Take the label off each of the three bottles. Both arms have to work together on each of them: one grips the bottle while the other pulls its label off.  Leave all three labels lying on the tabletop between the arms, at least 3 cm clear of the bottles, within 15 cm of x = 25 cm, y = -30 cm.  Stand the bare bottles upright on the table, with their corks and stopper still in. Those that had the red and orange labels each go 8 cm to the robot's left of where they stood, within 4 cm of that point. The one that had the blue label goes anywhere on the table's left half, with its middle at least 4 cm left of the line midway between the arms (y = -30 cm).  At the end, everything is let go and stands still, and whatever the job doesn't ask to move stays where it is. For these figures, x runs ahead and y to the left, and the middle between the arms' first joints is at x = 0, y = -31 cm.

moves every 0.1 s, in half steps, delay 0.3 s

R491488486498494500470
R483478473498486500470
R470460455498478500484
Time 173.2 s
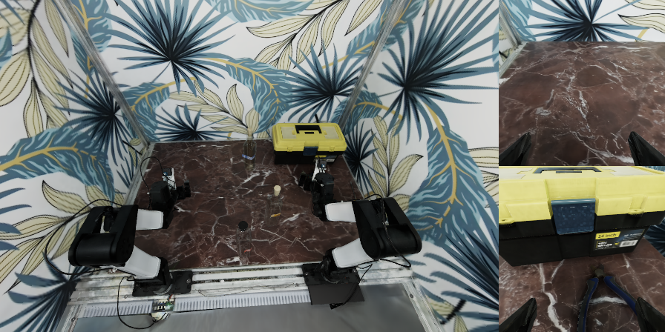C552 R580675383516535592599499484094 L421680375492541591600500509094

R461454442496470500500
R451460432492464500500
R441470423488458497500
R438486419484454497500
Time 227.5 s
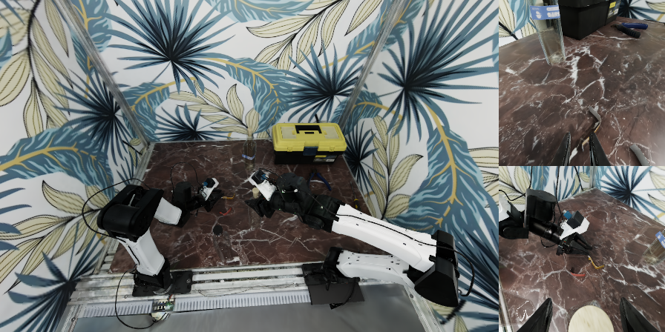C552 R507643336428550548556501583064 L472685365574535557561501421018

R572476537498512498500 L503516484490506504500
R558486553500508498500 L503512488494504502500
R530488537500500498500 L504502492
R508484544504498500500 L504498494
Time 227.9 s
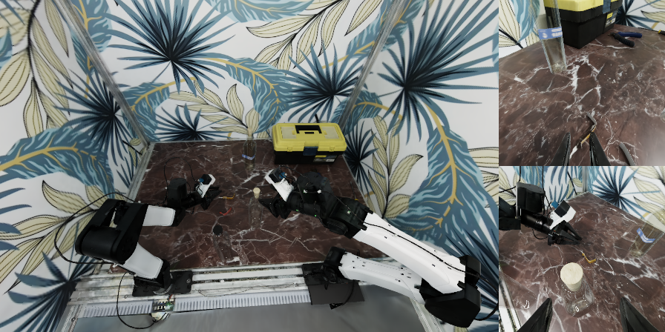C552 R520636335431549553561502579064 L471678363574536556561500421018

R493480556506500504500 L504498494
R491480566508502504500 L504498496
R486472579512506507500 L502498496
R478464585516508509500 L502496498
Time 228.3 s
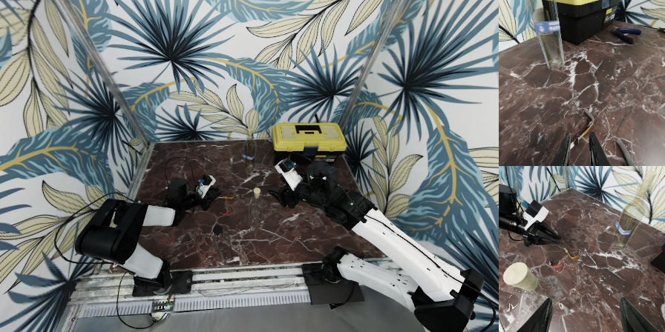C552 R527638344436552557568502574064 L471680362574538555560498420018

R474460591518508511500
R481460569516506509500
R481460573516510509500
R478460579516514509500
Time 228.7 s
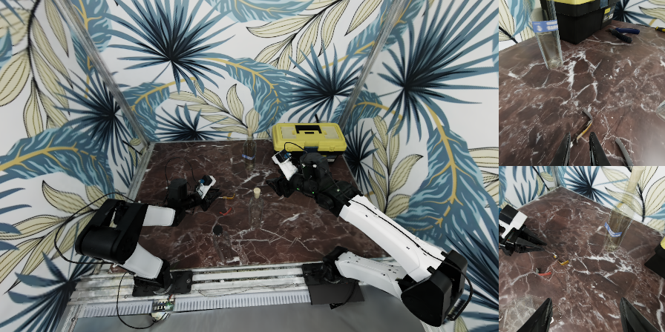C552 R526640356440553560572503570064 L471680362575538555559499420018

R476464597516518509500
R482470577514516509500
R484468577514516509500
R482464583514516509500
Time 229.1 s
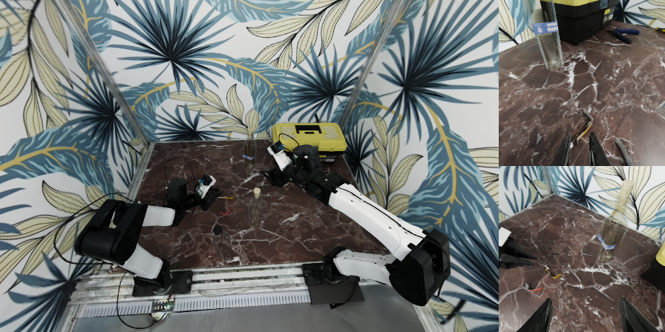C552 R522640366441550564574502567064 L471679362575538555559499420018

R475464599514518509500
R482470579512516507500
R485474573512516507500
R485472571512516507500
